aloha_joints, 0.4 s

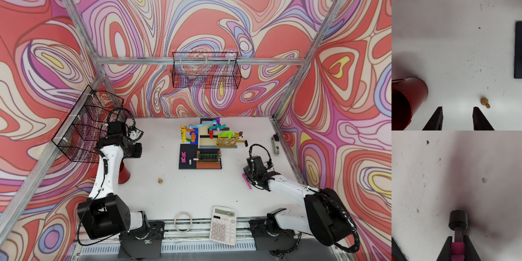R joints 19 73 25 -9 15 76, 276 -258 34, 56 -8 -82, -74 -49 -46, 12. L joints 12 79 74 -62 7 11, 309 347 200, 40 -5 -91, -1 -100 5, 32. Camera -123 65 890, 64 -2 -77, -2 -100 1
[0.217, 1.377, 1.291, -1.076, 0.122, 0.193, 0.35, 0.324, 1.282, 0.444, -0.161, 0.262, 1.321, 0.13]

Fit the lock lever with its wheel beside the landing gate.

[0.217, 1.377, 1.291, -1.076, 0.122, 0.193, 0.36, 0.495, 1.125, 0.555, -0.370, 0.341, 1.337, 0.00]
